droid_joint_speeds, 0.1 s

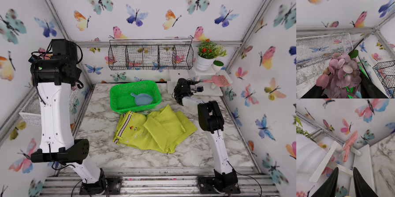R joints 17 145 108 40 82 52, 583 -308 178, 40 -92 0, -52 -23 -82, 33. L joints 3 102 143 -87 -35 -58, 359 418 439, 53 61 -59, 85 -39 36, 60. Camera -51 60 798, 63 0 -77, -1 -100 0

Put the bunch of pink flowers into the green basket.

[0.00, 0.02, 0.05, -0.16, 0.00, 0.41, 0.67, -0.29, 0.04, -0.17, -0.06, 0.07, -0.07, 0.48]
